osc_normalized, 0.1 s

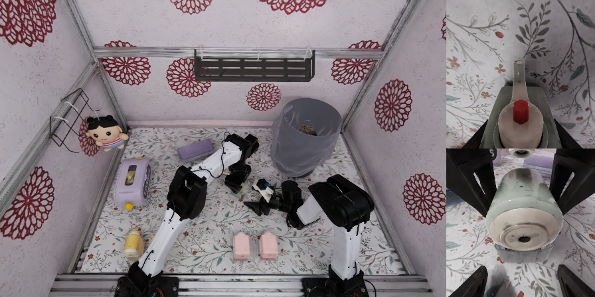R 335 -54 22, 44 82 -36, 88 -48 -1, 77. L 365 -2 55, -6 -7 -100, 88 -48 -2, 57. Camera -131 59 879, 65 0 -76, 0 -100 0

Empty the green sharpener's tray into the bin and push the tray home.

[0.000, 0.000, 0.000, 0.000, 0.000, 0.000, -0.72, -0.003, 0.000, -0.020, 0.000, 0.000, 0.000, -0.05]
